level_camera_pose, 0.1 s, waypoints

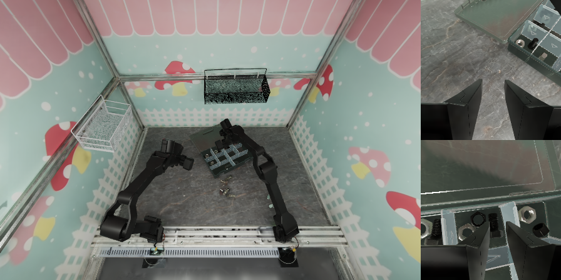R 119 837 657, -1 91 41, 92 -16 36, 17. L -160 739 483, 28 74 61, 91 -1 -41, 24. Camera 895, 0 77 64, 100 0 0
R530709414499591541592484536017 L460685371528574561591499459024

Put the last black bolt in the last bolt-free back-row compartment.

R532704412499591542592484536019 L460685371527574562592499460024
